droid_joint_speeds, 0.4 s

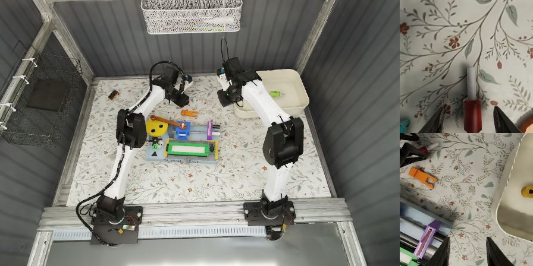R joints 18 108 101 -58 0 -4, 431 -157 182, 40 15 -90, 38 -93 1, 43. L joints -22 152 138 -47 11 20, 565 44 26, 37 -35 -86, -70 -71 -1, 53. Camera -182 -48 959, 50 1 -86, -3 -100 -3

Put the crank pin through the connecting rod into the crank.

[0.00, 0.00, 0.00, 0.00, 0.00, 0.00, 0.54, 0.00, 0.00, 0.00, 0.01, 0.00, 0.00, 0.85]
